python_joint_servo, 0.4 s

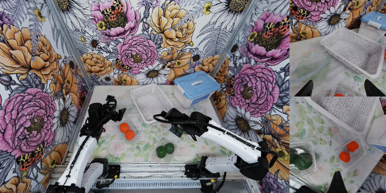R joints 57 74 78 -75 25 -2, 200 -129 231, 51 0 -86, 69 -59 41, 0. L joints -3 53 42 -15 25 5, 310 214 249, 79 -47 -38, -47 -87 10, 84. Camera -133 58 886, 64 -1 -77, -1 -100 1
right.servo_j([0.991, 1.296, 1.355, -1.312, 0.429, -0.036])
right.gripper.move(0.000)
left.servo_j([-0.057, 0.921, 0.740, -0.261, 0.444, 0.088])
left.gripper.move(0.084)

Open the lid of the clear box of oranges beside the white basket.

right.servo_j([1.091, 1.481, 1.365, -1.162, 0.484, 0.030])
left.servo_j([0.250, 0.979, 0.859, -0.516, 0.700, 0.102])
left.gripper.move(0.083)
